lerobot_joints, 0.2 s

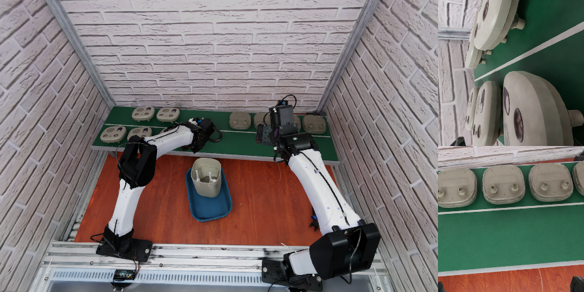R joints 20 84 84 -43 15 13, 407 -204 287, 74 0 -67, 0 -100 0, 91. L joints -27 130 104 -56 -66 -1, 473 226 133, 47 78 -41, -8 -42 -90, 66. Camera -106 -87 877, 58 10 -80, 14 -99 -2
{"right_j1.pos": 20.4, "right_j2.pos": 84.1, "right_j3.pos": 84.1, "right_j4.pos": -43.0, "right_j5.pos": 15.1, "right_j6.pos": 13.0, "right_grip.pos": 98, "left_j1.pos": -27.4, "left_j2.pos": 130.0, "left_j3.pos": 104.0, "left_j4.pos": -56.5, "left_j5.pos": -66.2, "left_j6.pos": -1.5, "left_grip.pos": 71}

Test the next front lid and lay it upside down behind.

{"right_j1.pos": 20.4, "right_j2.pos": 84.1, "right_j3.pos": 84.1, "right_j4.pos": -43.0, "right_j5.pos": 15.1, "right_j6.pos": 13.0, "right_grip.pos": 99, "left_j1.pos": -27.3, "left_j2.pos": 130.2, "left_j3.pos": 104.1, "left_j4.pos": -56.4, "left_j5.pos": -66.0, "left_j6.pos": -1.6, "left_grip.pos": 72}
